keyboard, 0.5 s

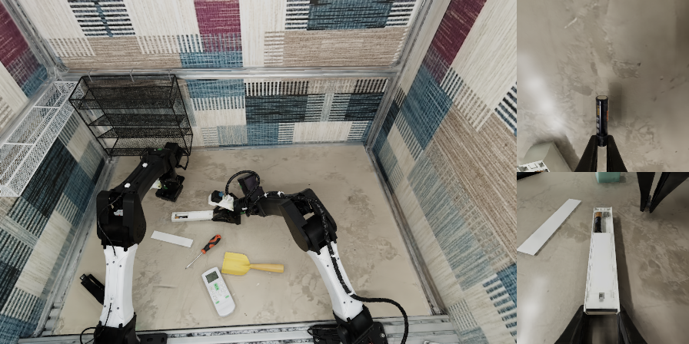R -165 879 512, -88 47 -4, -5 -1 100, 28. L -326 860 574, -11 99 4, 26 -1 97, 9. Camera 891, -1 78 63, 100 1 0

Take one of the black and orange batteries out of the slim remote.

R> w1 x28 L> x5
